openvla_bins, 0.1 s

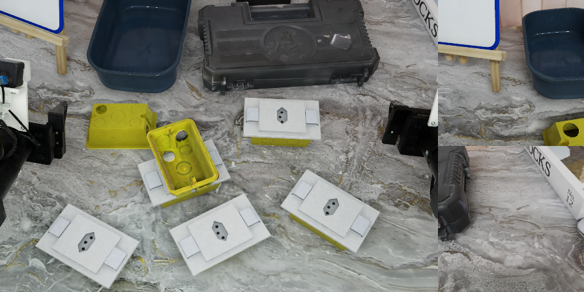R 329 -57 833, 6 -55 83, 99 11 0, 90. L -269 -61 760, 9 -62 78, 99 17 2, 72. Camera 746, 1 -54 -84

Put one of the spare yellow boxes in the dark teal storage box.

128 128 128 128 128 128 255 137 133 123 124 131 141 187
